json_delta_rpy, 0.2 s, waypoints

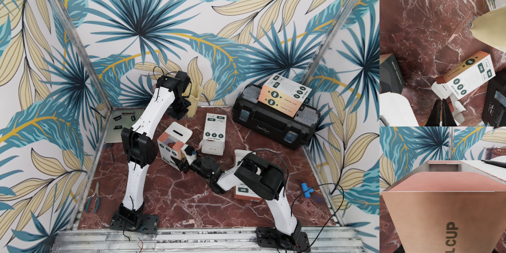R 290 160 115, 50 86 -3, 86 -50 -1, 56. L 433 151 214, 22 -12 -97, 80 -55 25, 2. Camera -135 55 883, 61 6 -79, 10 -100 0

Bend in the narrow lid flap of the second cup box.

{"right": {"position": {"x": 3.1, "y": -1.8, "z": 0.0}, "rotation": {"roll": -0.2, "pitch": 0.4, "yaw": -0.2}, "grip": 0.61}, "left": {"position": {"x": 4.7, "y": 1.2, "z": -41.8}, "rotation": {"roll": 1.3, "pitch": 4.3, "yaw": 2.7}, "grip": 0.00}}
